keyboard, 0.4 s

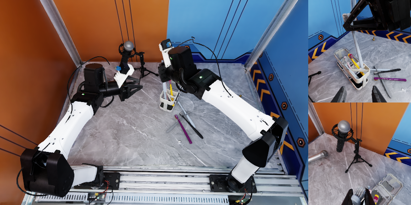R 38 516 511, -37 48 80, 90 -3 43, 14. L -70 556 442, 87 28 41, 43 -1 -90, 34. Camera 849, 0 85 53, 100 0 0

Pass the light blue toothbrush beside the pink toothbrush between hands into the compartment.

R> w1 x14
